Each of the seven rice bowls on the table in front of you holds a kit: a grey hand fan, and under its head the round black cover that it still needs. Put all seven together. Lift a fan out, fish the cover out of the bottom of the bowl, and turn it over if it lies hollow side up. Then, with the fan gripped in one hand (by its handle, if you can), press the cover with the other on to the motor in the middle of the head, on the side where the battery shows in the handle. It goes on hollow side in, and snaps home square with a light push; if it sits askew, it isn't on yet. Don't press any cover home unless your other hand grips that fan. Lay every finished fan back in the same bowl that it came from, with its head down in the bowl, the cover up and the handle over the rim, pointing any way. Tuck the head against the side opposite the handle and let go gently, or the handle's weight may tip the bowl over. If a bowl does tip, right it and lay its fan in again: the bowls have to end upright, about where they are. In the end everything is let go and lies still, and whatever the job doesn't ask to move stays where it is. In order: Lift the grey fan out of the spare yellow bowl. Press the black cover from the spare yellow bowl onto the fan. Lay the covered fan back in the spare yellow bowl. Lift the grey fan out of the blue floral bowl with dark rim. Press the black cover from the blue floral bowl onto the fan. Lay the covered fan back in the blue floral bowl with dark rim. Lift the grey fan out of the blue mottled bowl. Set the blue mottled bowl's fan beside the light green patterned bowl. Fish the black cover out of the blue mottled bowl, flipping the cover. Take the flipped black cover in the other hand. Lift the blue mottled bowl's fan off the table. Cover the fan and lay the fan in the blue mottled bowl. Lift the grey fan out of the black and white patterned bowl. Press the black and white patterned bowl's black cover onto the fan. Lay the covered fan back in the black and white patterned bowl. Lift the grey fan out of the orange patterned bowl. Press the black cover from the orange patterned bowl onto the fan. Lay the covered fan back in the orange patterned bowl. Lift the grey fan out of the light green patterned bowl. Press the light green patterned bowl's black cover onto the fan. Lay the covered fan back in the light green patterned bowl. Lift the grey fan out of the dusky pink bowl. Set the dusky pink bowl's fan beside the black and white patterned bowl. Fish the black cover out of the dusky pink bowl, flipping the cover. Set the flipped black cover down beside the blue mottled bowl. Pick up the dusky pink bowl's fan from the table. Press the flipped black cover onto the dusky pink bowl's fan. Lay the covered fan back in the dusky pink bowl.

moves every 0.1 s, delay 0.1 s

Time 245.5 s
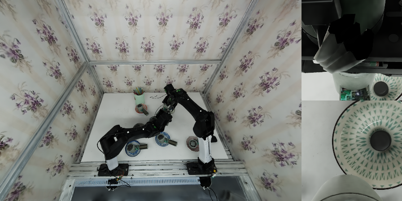C549 R539685394493593536581526448059 L531673374530531590584535460055

R501478504507503503490 L502499501
R501479504507503503490 L502499501
R500480504507502502490
R500486503505502502490
R500495502 L500502500
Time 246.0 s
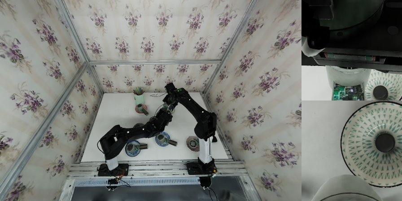C549 R539680395491591541579531447059 L532672374531529590585534460055

R499503501 L500502499
R499506500
R500505500
R500505500
R500504501
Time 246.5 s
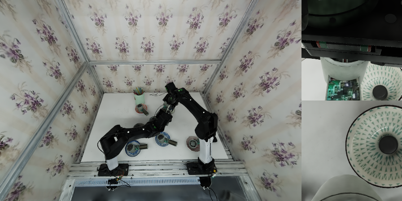C549 R539679395491590542578533447059 L532673374531530590585534460055

R500504501
R500504500
R500503500
R500503500
R499503501
R500503500 L499503504502501502500
R500503501 L498505507504501503500
R500503500 L498511515505501504500
R500503500 L498515521506501504500
R500502500 L499514522505501503500
L500511519504502501500
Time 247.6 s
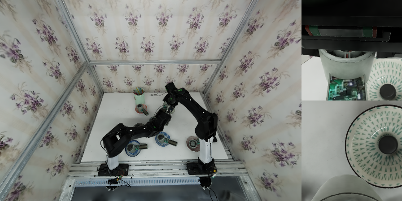C549 R539679395491590542578532447059 L531678378530528591583540460055

L502503514503502499500
L503499510503502498500
L503497506502501498500
L503496504
L503496503
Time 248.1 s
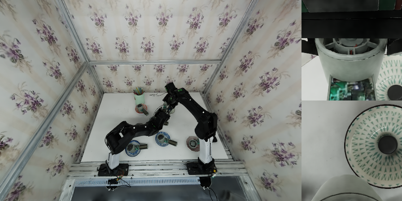C549 R539679395491590542578532447059 L530682382530527591582542461055

L502495503
L502496503
L502496503
L502496503501500499460
L501496503501500499460
L501494502501500499465
L501494502501500499465
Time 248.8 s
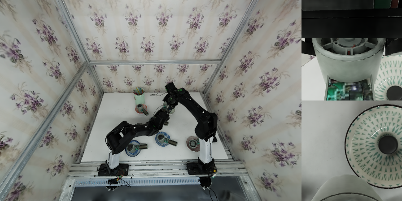C549 R539679395491590542578532447059 L530682382530527591582542460036

L501495502501500499465
L501495502
L501495501
L501495501
R499500499500499499515 L501495501
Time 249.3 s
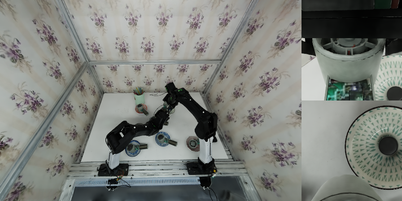C549 R539679396491590542578533446059 L531682383531527591582542460036

R499501499500499499515 L501495500
R499501499500499499513 L501495500
hold
hold
hold
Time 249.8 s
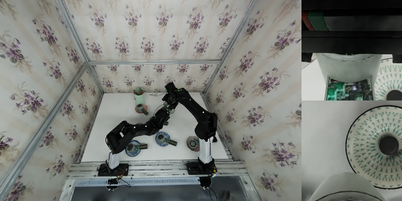C549 R539679396491590542578533447072 L531681383531526591582542460036

R503494499
R506488499
R509478499
R512470500
R513471501
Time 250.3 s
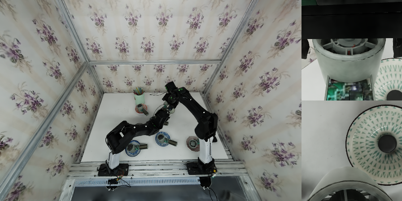C549 R539676395491590543579532448072 L531681383531526591582542460036

R514478499
R513487498497501500500 L495501493499503500490
R511494498497501499500 L491501487499505500490
R508499499497501500500 L483501475497510500490
R505500500 L479492468498514498490
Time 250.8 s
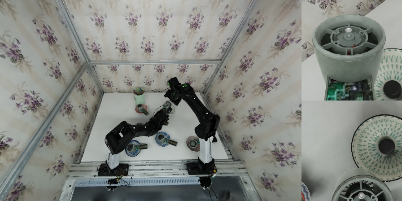C549 R542667394491590544579533449072 L529685380533530590580542457036

R505500501 L483485474499512497490
R504503503498500500474 L484484473500514496490
R504506504498498499474 L484490470498516497490
R504508504497497498487 L482498468497516499490
R505516504495493496500 L482498467497516499490
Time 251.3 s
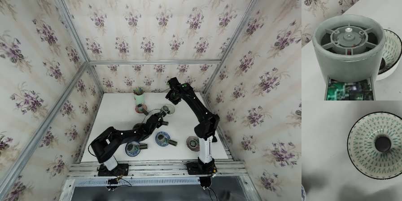C549 R542669394492591541580531449047 L520683369546533582573539444036

R505523504493489494500 L482498464496518500490
R505519504494491495500 L487502471496514500490
R505523504493488493500 L488503473496514501490
R505525504493486492500 L489506472496514501490
R506530504491483491500 L486509471495514502490
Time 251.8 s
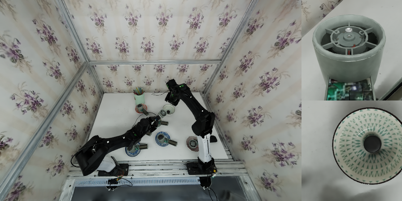C549 R542677395494594533588520458047 L513681359559533573564536432036

R507535503490482490500 L487507473495513502490
R507535503490482490500 L493504479496511502490
R507532503491483491500 L495506482497509502490
R506527504493486493500 L497508487497506502490
R506523505494489494500 L498509491497504502490
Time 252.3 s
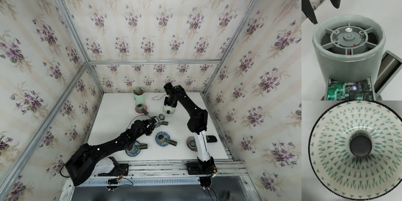C549 R543691396500598521597505477047 L509681351567536565555535424036

R507519505496492495500 L498506495498503501490
R507515506498496497500 L498504496
R508512505 L498504496
R508512505 L499504496
R508514505 L499502497
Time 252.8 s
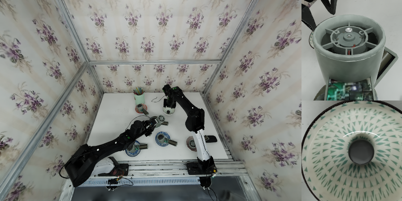C549 R542697397502599517599500487047 L509683350568537563553534423036

R507512505 L499501498
R507513506
R507514505
R508515504
R508513503498501498500
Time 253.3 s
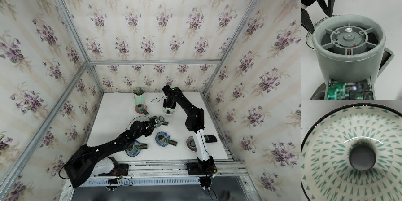C549 R542699398502598518599501487047 L508683349569538562553534422036

R508509504
R507508503
R507505503
R507502503
R506502503
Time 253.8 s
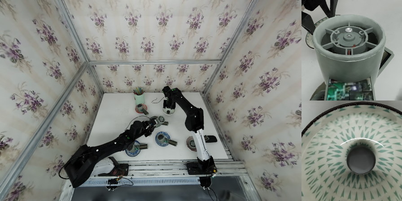C549 R543702398503599516599499487047 L508683349569538562552534422036

R504502503
R501500502
hold
R499498500
hold
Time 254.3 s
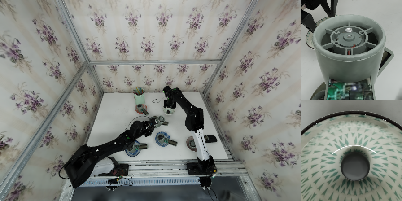C549 R544703399503599516599499486047 L508683349569538562552534422036

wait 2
R502508503
R504516506
R504527507
R504536507
R503535505
R500530505
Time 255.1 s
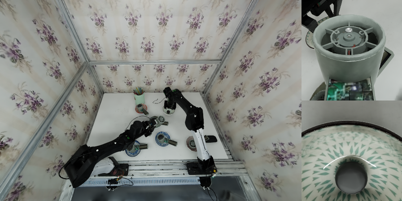C549 R545709400504599516599498485047 L508683349569538562552534422036

R499523505
R499519505
R500519504
R501519502
R502518501
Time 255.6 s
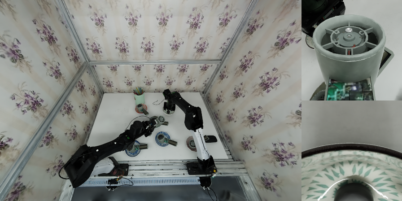C549 R545715402504599517599499486047 L508683349569538562552534422036

R502515499
R501515499
R501516499
R501515499
R501513499498500500491
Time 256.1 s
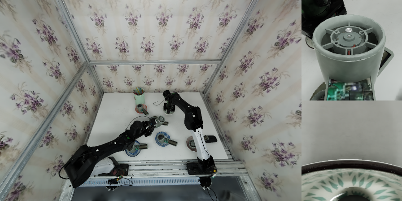C549 R545718403503598517599499486047 L508683349569538562552534422036

R502511498498500500491
R502509498498500500495
R501507498
R501507498
R501506498
R501506497
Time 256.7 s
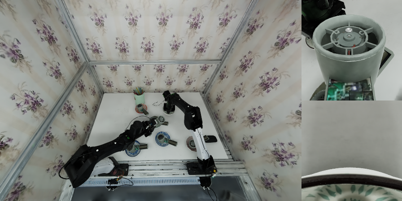C549 R545720403504599517599499486039 L508683349569538562552534422036

R500504498
R499502499
hold
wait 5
R499501499500500500461 L501500499498499499490
R500501499500500500461 L501501498496499497490
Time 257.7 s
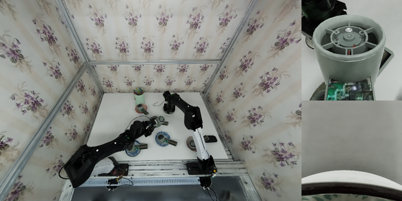C549 R546721403504599516599499485039 L508683349569538562552534422036

R501500499500500500470 L501502497493499495490
R501500499500500500470 L502503496490499494490
R500492498500500500470 L502504496490499494490
R500483498 L502504495490500494490
R500468497 L502502495492501495490
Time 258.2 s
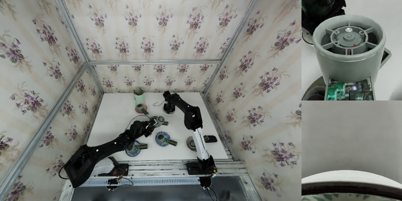C549 R546721403503599516599499486031 L508684349569539561556526421036

R500453497 L502502496494501495490
R499446499 L502501496495501496490
R498443495503499501490 L503501496496501497490
R497444489503498501490 L503499497497501498490
R496441486503496501490 L503499497
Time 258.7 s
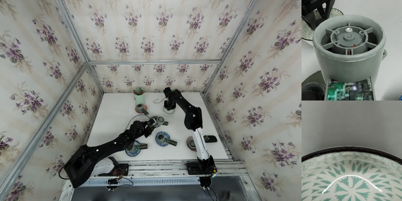C549 R546710403503599515599499486031 L508685348569540560557520420036

R494444490505497502490 L502499498
R489436490509494504490 L502498498
R486434485511492505490 L502498499
R484431482512490505490 L501498500
R486442486511492505490 L501497500
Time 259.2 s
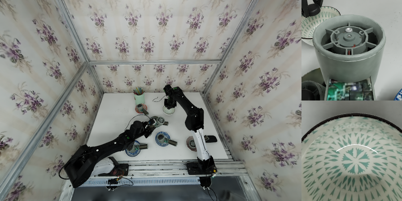C549 R543698399501598517600501491031 L508685348570541558557517420036

R486446485510491505490 L501497501
R486450480509489504490 L501497501
R484447476509487504490 L501497501
R486451481509490504490 L501497501
R486449478509489505490 L501497501
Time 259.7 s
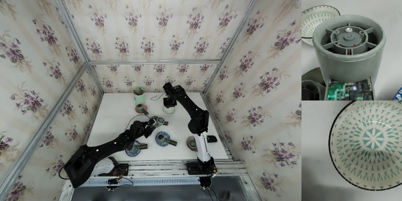C549 R539687393496597522600504502031 L508686348570541558557517419036

R488452473508488504490 L501497501
R486451467507485504490 L501497501
R488456474507488504490 L501497501
R487456471507487504490 L501497501
R488460467505485503490
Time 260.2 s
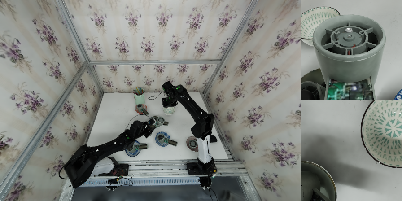C549 R533675384488595527598508518031 L509685348570541558557517419036

R487460461505484502490
R486460456505481503490
R487462452505480503490
R492468462504485503490
R494477465504486503490
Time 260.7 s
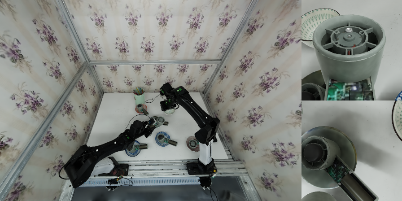C549 R527667371482595524592508538031 L509685348571540558557517420036

R495486466504486502490
R495491466504486502490
R492488471506486504490
R493484480507489506490
R494483487507492506490
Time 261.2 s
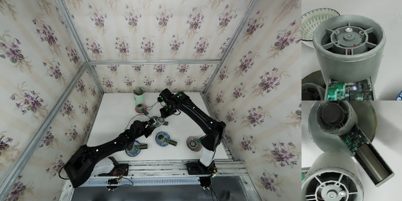C549 R527670358481596518585507553031 L509685348571540558557517420036

R494486494507495506490
R493491497506497505490
R494489498506498505490
R494488500506498505490
R494487500506499506490
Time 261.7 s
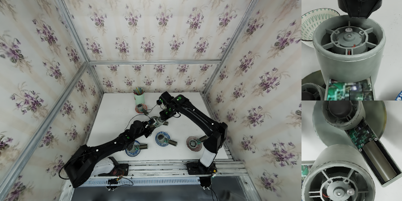C549 R526674356480596518582507556031 L509685348571540558557517420036

R494489499506499505490
R494489499506499505490
R495484499506499506490
R495483500506499506490
R494484500506499506490
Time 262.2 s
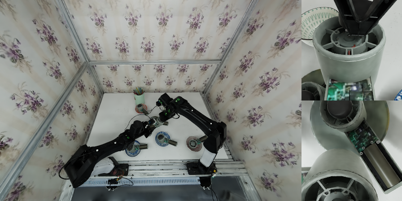C549 R525677356480596518582507557031 L509685348570541558557517419036

R495485500506499506490
R495484499506499505490
R495482499506499505490 L501497501
R494480499506499506490 L501497501
R495480499505499506490 L501497501
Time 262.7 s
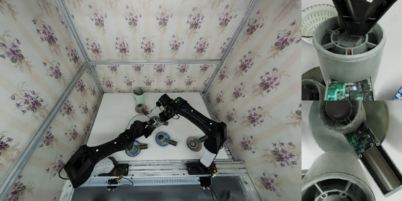C549 R525679356480596519582506557031 L508686348570542558557517419036

R495480498505499505490 L501497501
R495480498505499505490 L501497501
R495482498504499505490 L500498501
R496486499503499504490
R498492501 L500502499
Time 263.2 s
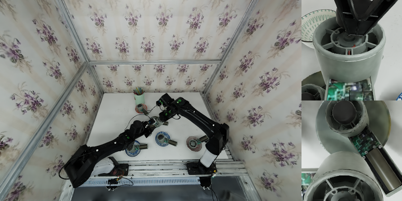C549 R524675356476595521581507558031 L509684348571539559557518420036

R499496502 L499504498
R500497503 L499505498
R500498502 L498505499
L498505499
L499505498
